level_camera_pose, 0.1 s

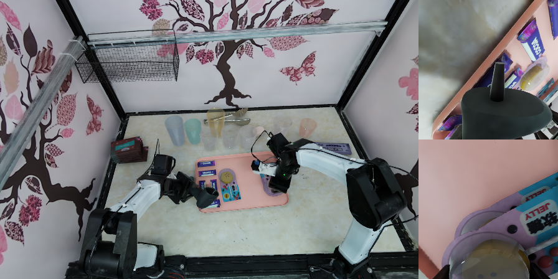R 221 837 408, -11 99 2, 38 2 93, 63. L -104 820 383, 57 78 26, 47 -57 68, 33. Camera 886, -4 79 61, 100 5 0
R555709352489599502538502593063 L474705346557578526547443568033

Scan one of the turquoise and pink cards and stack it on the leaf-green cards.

R552699351482598500526505596057 L474705346557578526547443568000
